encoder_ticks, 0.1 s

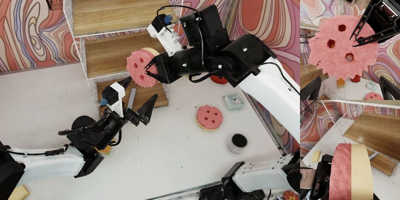R joints 30 72 89 -54 -15 9, 280 -101 365, 55 60 -59, 55 -78 -28, 28. L joints -54 95 39 75 1 1, 268 -68 304, 55 -77 33, -81 -59 0, 95. Camera -123 -9 789, 58 -12 -81, -22 -98 -1
2384,2868,3058,1435,1881,2151,28,1433,3125,2488,2907,2056,2058,95

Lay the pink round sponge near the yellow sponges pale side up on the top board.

2368,2869,3081,1394,1867,2133,0,1450,2952,2387,2795,2061,2052,83
